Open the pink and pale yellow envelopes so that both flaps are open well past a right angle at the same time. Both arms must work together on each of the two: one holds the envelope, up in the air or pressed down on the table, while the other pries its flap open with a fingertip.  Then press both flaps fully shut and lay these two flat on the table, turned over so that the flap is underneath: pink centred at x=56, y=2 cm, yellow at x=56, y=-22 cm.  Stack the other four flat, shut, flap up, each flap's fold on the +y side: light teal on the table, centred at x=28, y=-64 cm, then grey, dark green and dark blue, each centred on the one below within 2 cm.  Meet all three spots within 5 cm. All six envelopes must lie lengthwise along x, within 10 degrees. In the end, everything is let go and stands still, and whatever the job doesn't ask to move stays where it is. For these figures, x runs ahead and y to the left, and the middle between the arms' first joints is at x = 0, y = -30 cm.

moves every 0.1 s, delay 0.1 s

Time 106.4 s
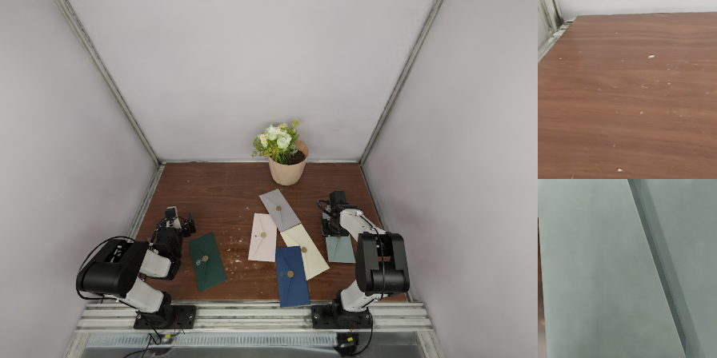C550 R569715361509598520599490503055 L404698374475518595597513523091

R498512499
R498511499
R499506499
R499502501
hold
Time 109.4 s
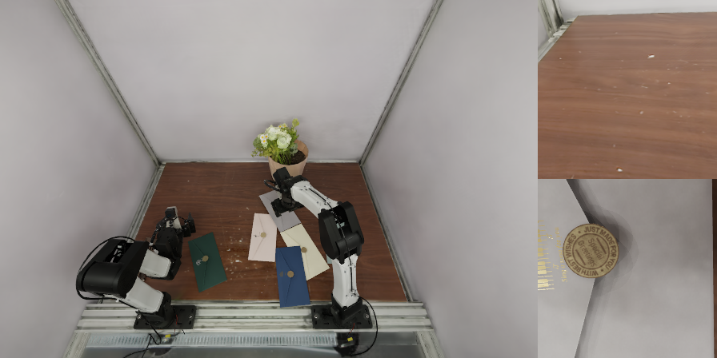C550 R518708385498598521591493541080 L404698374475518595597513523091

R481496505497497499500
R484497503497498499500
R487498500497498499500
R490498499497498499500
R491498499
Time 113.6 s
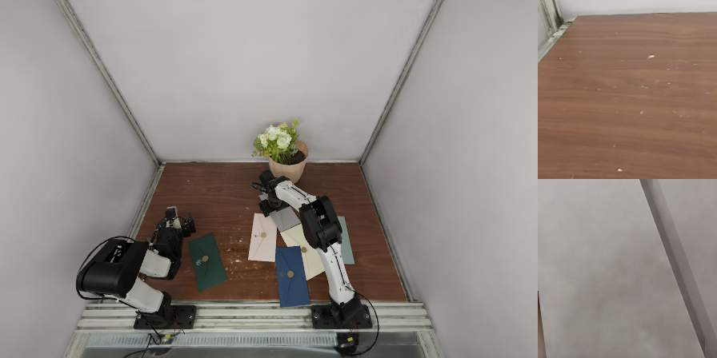C550 R505720392497598518588494547080 L404698374475518595597513523091

R501503500
R501503499
R501503499
R501503499
R501503500
R501503500500501499469
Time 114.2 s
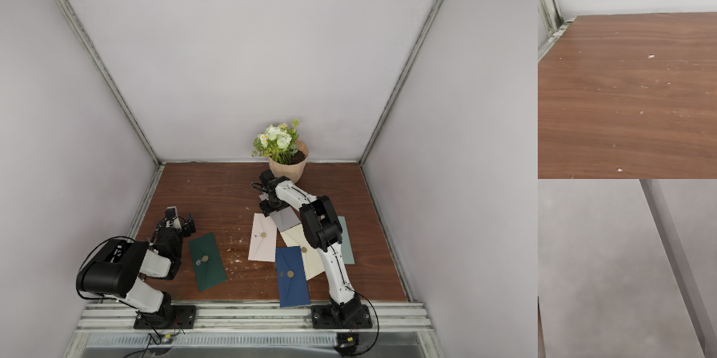C550 R505720392497598518588495547080 L404698374475518595597513523091

R501503500500501499469
R504502500500501498484
R504502500500501497494
R504502500500501497494
R504502500500501497494
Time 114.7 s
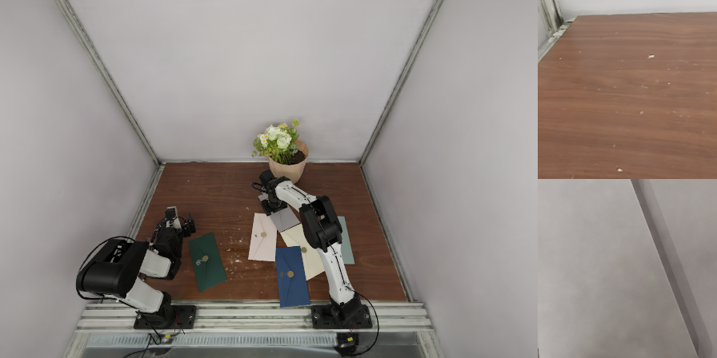C550 R505720392495598518588496547056 L404698374475518595597513523091

R504502500500501498504
R504502499
R504502499
R503502499
R503502499
R503502499
R503502499
R503502499
R503492499499500499506
R503481499
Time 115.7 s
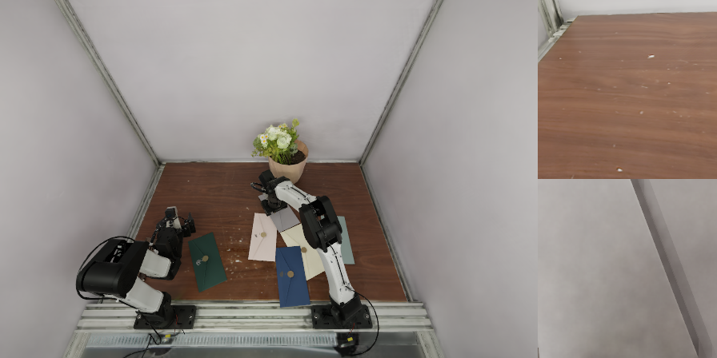C550 R505720392496598518588495547055 L404698374475518595597513523091

R504471499
R501461499
R508458494501502503500
R517459487502504504500
R519462484502505505500
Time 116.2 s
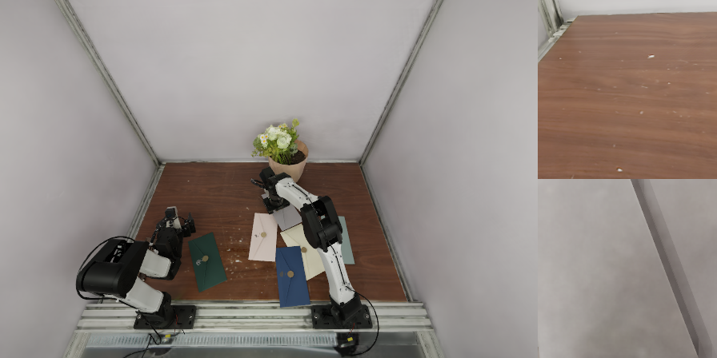C550 R510717391503599516589490545056 L404698374475518595597513523091

R522461484504507506500
R522463486506507507500
R526469483506508507500
R514472493507505507500
R513472496508506508500
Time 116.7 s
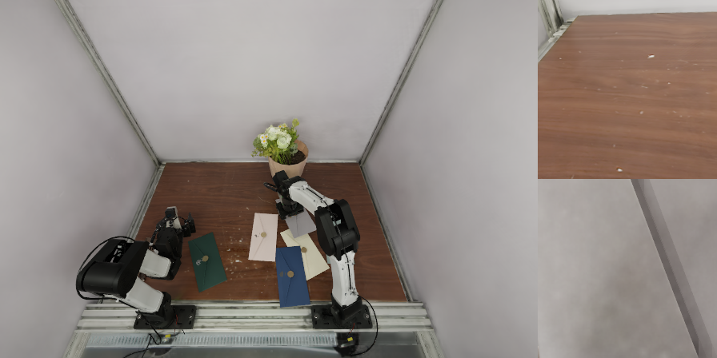C550 R525713381508599512593488535056 L404698374475518595597513523091

R514473495509506508500
R522474487508507507500
R513473494508505507500
R514473497509506507500
R516475495509506507500
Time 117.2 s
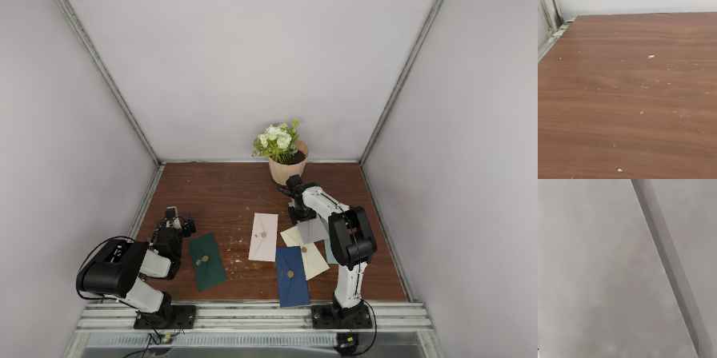C550 R537711374510599512596487526056 L404698374475518595597513523091

R524477487507507507500
R515476494508505507500
R515476496508505507500
R516478494508505506500
R522479489507505506500
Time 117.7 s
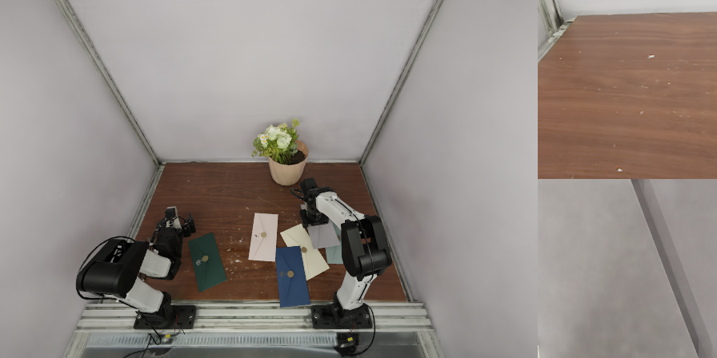C550 R549709367512599512598486516056 L404698374475518595597513523091

R526478488508505506500
R525479489508503506500
R523481489508501505500
R522483490508500505500
R516491494508498505500
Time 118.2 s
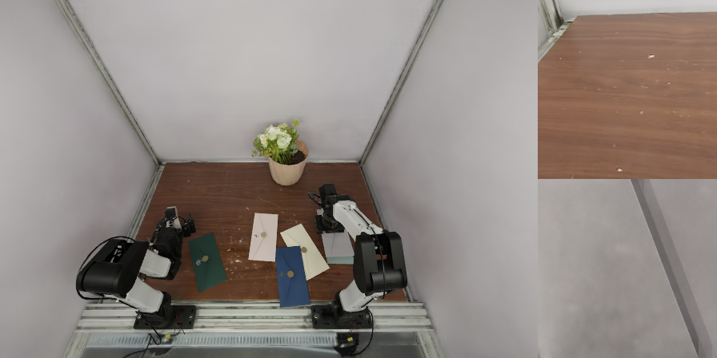C550 R565708357514598511599486503055 L404698374475518595597513523091

R511498498508497505500
R500505505508496506500
R494506511509495506500
R490502516510495506500
R489501517509495506500
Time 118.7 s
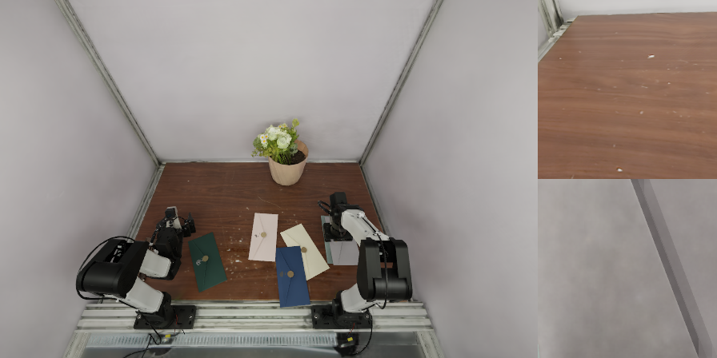C550 R571714353515598511599485501055 L404698374475518595597513523091

R489500516508496506500
R489500515507496506500
R489500513507496506500
R489499513507496506500
R489499513507496506500
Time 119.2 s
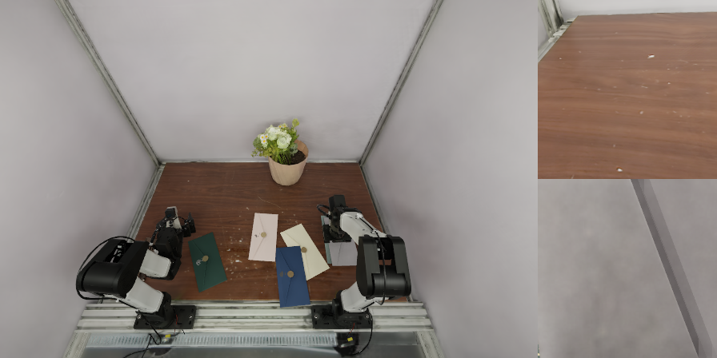C550 R571718353515598512599485501055 L404698374475518595597513523091

R489498513507496506500
R489495513507496506500
R489493513506496506500
R489492512506496506500
R489491511506496506500
